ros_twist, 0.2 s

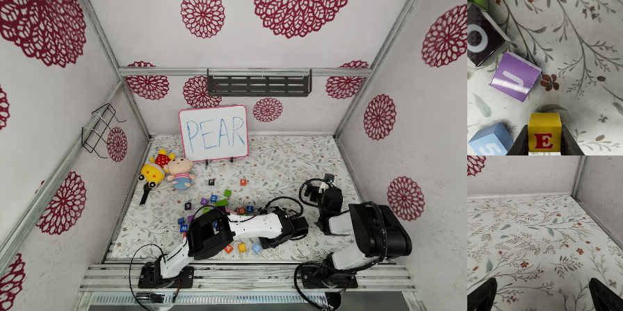R 360 -350 80, 92 -21 -32, -21 -98 4, 93. L 133 -90 20, 15 6 -99, 31 -95 -1, 28. Camera -125 51 884, 64 0 -77, 0 -100 0

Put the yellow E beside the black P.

right_twist: {linear: {x: 0.000, y: 0.000, z: 0.000}, angular: {x: 0.00, y: 0.00, z: 0.00}}
right_gripper: {position: 0.093}
left_twist: {linear: {x: 0.000, y: 0.006, z: 0.116}, angular: {x: -0.24, y: -0.07, z: 0.00}}
left_gripper: {position: 0.022}
